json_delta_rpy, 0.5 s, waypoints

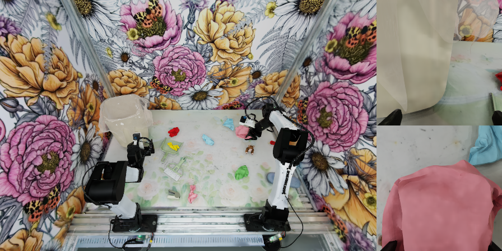R 475 -320 73, 16 38 -91, 90 -43 -2, 76. L 395 319 113, 96 6 -27, 6 -100 2, 94. Camera -128 56 880, 64 0 -77, 0 -100 -1

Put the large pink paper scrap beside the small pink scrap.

{"right": {"position": {"x": -3.4, "y": -2.8, "z": 23.1}, "rotation": {"roll": -0.3, "pitch": -0.7, "yaw": -1.8}, "grip": 0.38}, "left": {"position": {"x": 0.2, "y": 0.0, "z": 0.3}, "rotation": {"roll": 0.0, "pitch": -0.1, "yaw": 0.0}}}
